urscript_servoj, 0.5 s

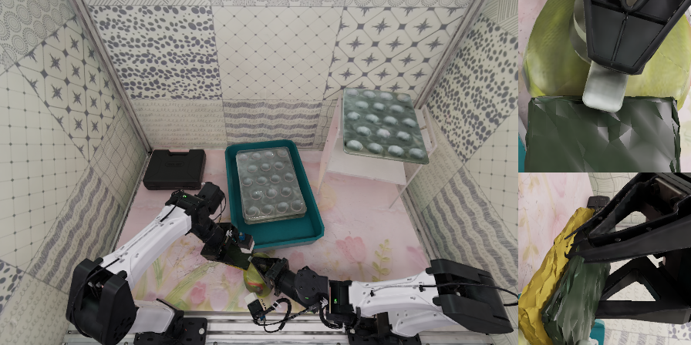R joints 80 77 27 38 25 -83, 141 60 179, 58 78 -22, 16 15 98, 2. L joints -25 78 61 -69 32 83, 172 125 156, -19 -53 -83, -94 33 1, 51. Camera -119 55 884, 64 0 -77, 0 -100 0
servoj([1.4004, 1.3518, 0.4738, 0.6550, 0.4409, -1.4489]) # right
rq_move(249) # right
servoj([-0.4360, 1.3666, 1.0691, -1.2062, 0.5670, 1.4509]) # left
rq_move(116) # left

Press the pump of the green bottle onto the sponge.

servoj([1.3922, 1.2866, 0.5336, 0.4179, 0.4323, -1.4449]) # right
servoj([-0.3794, 1.3769, 1.0791, -1.2447, 0.5756, 1.5114]) # left
rq_move(128) # left
